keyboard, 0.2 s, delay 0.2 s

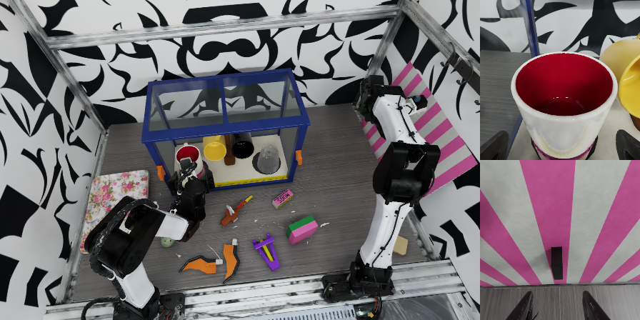R 503 687 574, 76 64 9, 10 1 -99, 46. L -193 784 478, -22 26 94, 97 1 23, 95. Camera 889, -2 83 56, 100 3 0

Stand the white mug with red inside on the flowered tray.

R> d1 r2 s1 e1 L> a1 f3 w6 e1
